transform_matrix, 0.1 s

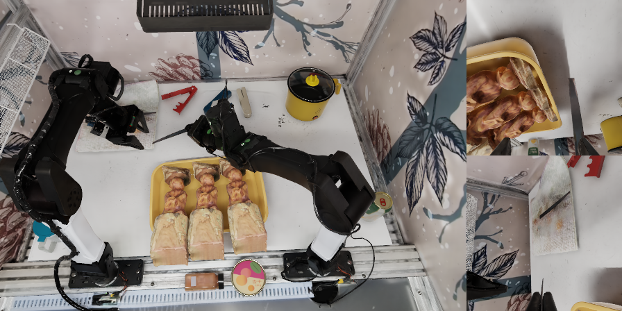R 365 59 200, 59 69 -43, -6 -49 -87, 1. L 331 194 205, -2 -40 -92, 98 -18 6, 48. Camera -129 -45 883, 50 -3 -86, -4 -100 1
right matrix: 0.807 -0.060 0.588 0.365 -0.538 -0.488 0.688 0.059 0.245 -0.871 -0.426 0.200; gripper: 0.001
left matrix: 0.192 0.981 -0.017 0.331 0.900 -0.183 -0.395 0.194 -0.391 0.061 -0.918 0.205; gripper: 0.048

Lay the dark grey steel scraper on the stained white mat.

right matrix: 0.797 -0.039 0.603 0.367 -0.555 -0.442 0.704 0.098 0.239 -0.896 -0.374 0.201; gripper: 0.000
left matrix: 0.095 0.995 0.028 0.349 0.908 -0.075 -0.412 0.215 -0.408 0.064 -0.911 0.207; gripper: 0.047
